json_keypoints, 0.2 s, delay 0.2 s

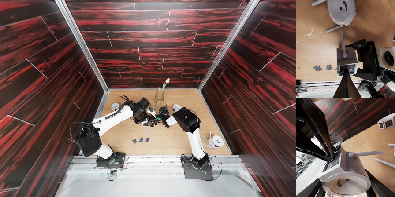R 257 74 81, -35 94 -5, 77 26 -58, 72. L 251 84 133, 14 -20 -97, 39 -89 24, 0. Camera -58 26 795, 63 4 -78, 5 -100 -1
{"right": {"points": [298.7, -38.7, 87.3, 221.6, 62.0, 108.0, 292.7, 85.4, 54.6]}, "left": {"points": [234.4, 107.4, 249.7, 255.1, 75.0, 135.6, 247.2, 92.7, 130.9]}}

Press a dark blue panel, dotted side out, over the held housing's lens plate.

{"right": {"points": [293.7, -33.2, 111.7, 222.2, 66.0, 121.5, 264.0, 85.2, 99.9]}, "left": {"points": [224.8, 113.6, 226.3, 234.0, 93.9, 107.8, 226.1, 112.1, 105.9]}}
